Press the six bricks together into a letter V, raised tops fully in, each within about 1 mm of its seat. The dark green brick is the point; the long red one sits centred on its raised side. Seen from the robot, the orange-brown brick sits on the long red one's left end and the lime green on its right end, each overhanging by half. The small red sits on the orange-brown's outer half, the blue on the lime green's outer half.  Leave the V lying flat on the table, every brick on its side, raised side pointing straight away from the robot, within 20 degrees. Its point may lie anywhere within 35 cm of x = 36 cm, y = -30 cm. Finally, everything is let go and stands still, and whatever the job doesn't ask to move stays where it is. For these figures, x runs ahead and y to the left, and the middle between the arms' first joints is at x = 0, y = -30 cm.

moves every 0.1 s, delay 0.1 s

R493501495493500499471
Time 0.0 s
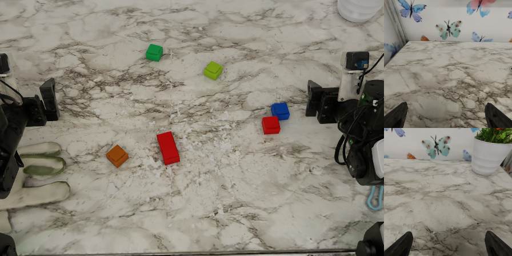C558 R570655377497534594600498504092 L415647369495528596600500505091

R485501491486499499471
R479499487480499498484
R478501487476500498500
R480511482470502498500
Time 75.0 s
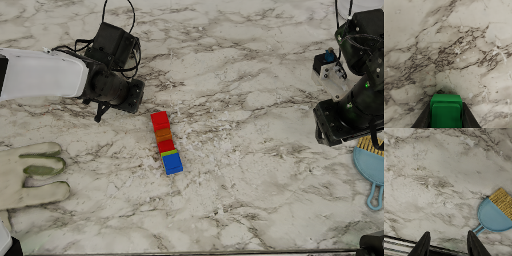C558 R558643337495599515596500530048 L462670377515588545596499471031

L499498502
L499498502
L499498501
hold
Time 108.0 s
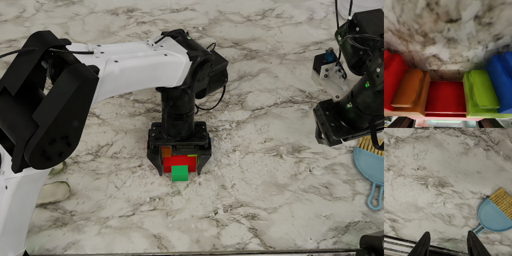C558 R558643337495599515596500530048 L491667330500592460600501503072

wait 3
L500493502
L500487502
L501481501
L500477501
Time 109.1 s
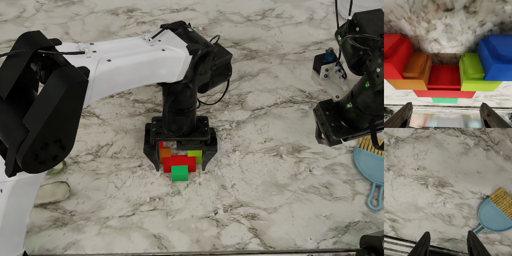C558 R558643337495599515596500530048 L491662330499593463600502503079

L499461493524498500500
L498466496524497500500
L498477501518497500500
L498486505513497500500
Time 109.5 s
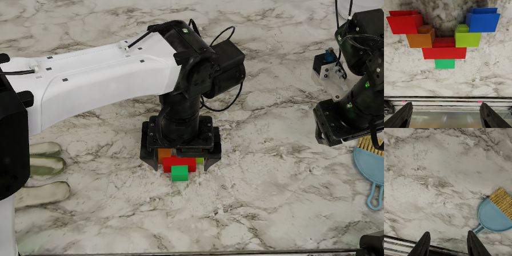C558 R558643337495599515596500530048 L492648324499599484600501501079

L498493507508497499500
L498495507506497499500
L499495506505498498500
L500494505505498498500
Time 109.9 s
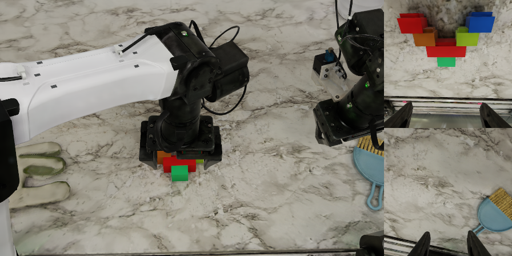C558 R558643337495599515596500530048 L492647324498599488600502502079

L500494504504499498500
L500495503503499498500
L500497502
hold
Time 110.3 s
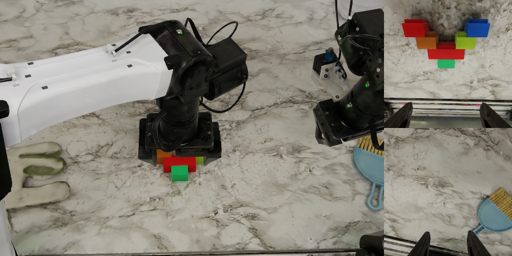C558 R558643337495599515596500530048 L491646326499600493600501503079

hold
hold
hold
hold
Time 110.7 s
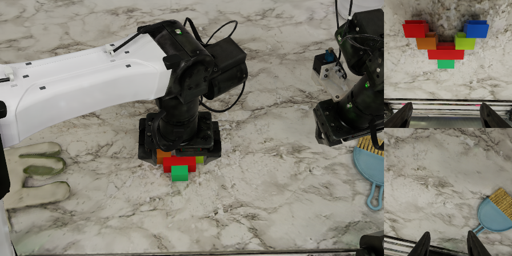C558 R558643337495599515596500530048 L491645326500600493600501503079

hold
hold
hold
hold
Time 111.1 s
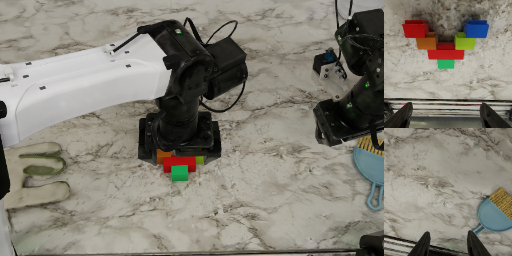C558 R558643337495599515596500530048 L491645326500600493600501503079

hold
hold
hold
hold
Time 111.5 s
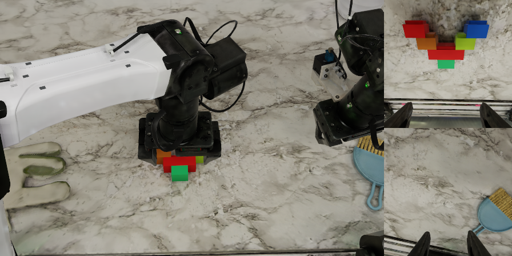C558 R558643337495599515596500530048 L491645326500600493600501504079

done
